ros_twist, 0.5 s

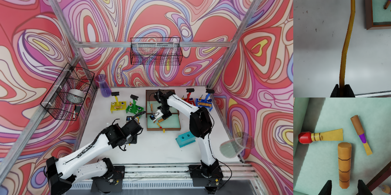R 356 -69 72, 1 -1 -100, 89 46 0, 35. L 165 158 166, 40 -7 -91, -6 -100 6, 6. Camera -122 58 885, 64 0 -77, -1 -100 -1

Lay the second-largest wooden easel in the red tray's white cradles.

right_twist: {linear: {x: 0.000, y: -0.001, z: -0.042}, angular: {x: 0.00, y: -0.01, z: 0.00}}
right_gripper: {position: 0.035}
left_twist: {linear: {x: 0.000, y: 0.000, z: 0.000}, angular: {x: 0.00, y: 0.00, z: 0.00}}
left_gripper: {position: 0.000}
